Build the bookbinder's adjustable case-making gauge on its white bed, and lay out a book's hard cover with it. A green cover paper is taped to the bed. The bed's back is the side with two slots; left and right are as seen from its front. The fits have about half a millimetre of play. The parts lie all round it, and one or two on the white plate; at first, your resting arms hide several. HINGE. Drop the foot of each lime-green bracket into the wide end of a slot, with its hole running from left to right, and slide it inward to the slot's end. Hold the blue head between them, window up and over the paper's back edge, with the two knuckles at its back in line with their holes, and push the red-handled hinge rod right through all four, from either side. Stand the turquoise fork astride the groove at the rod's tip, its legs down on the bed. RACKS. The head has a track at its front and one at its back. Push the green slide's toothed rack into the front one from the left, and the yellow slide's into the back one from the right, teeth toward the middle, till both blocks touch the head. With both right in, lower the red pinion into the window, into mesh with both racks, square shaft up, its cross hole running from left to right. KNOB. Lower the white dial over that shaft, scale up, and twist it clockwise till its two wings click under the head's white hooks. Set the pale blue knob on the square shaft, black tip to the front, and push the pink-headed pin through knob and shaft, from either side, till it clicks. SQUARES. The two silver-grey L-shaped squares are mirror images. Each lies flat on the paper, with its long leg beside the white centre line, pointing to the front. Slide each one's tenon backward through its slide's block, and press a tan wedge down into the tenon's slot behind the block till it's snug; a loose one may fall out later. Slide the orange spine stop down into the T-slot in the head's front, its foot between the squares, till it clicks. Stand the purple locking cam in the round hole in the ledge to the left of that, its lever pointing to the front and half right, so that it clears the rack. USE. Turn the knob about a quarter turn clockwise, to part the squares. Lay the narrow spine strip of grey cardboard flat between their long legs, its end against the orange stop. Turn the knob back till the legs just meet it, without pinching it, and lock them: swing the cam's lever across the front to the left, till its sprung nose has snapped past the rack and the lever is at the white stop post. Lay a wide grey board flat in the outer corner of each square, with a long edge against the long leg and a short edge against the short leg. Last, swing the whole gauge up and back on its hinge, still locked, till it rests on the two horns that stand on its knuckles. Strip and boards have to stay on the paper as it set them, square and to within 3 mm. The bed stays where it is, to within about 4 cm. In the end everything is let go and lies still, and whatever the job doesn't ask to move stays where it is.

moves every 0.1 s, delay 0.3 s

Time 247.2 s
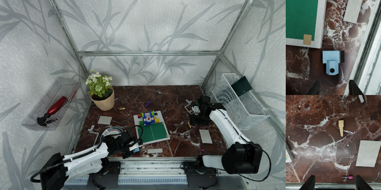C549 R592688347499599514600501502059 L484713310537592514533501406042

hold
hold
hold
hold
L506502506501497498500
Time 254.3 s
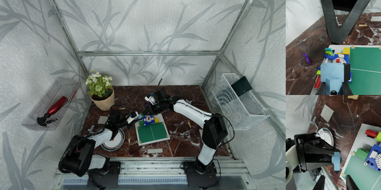C549 R502677360423564499557569545031 L493689359581533548543521412021

R494519501499502497500
R497519500498502497500
R501517500498502496500
R501515499499502497500
R502514498499501497500
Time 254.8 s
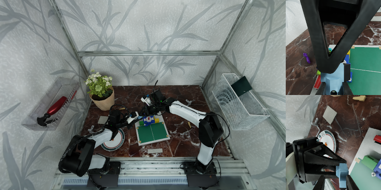C549 R496680360423563499556569546031 L493689359581534548544520412021

R502515498499501496500
R502515498499501496500
R502515498498501496500
R503514498498501496500 L500498499
R503513498498501497500 L500497500
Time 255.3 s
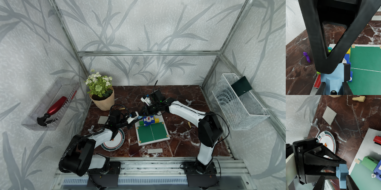C549 R496681361422563500556569546031 L493689359580534548544520413021

R503511498498501497500 L501496500
R503509498498501497500 L501495500
R502506498 L501494501503501499490
R502496500
R502491502
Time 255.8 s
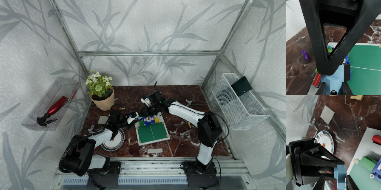C549 R496684360424565500558568545031 L493690359581535548544520412021

R502491502 L499502499
R502491502 L499502500
R502491502 L499502499
R501491501 L499502499
R501491501
R500492501 L499502500
R500493501 L499503500
R500494502 L499503500
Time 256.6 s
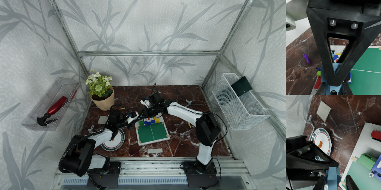C549 R496686359426567498559568544031 L494688359582533548543521412021

R499494503502500502500 L499503501
R498495503502500502500 L499503501
R498496503 L499502501
R498497503
R498497503
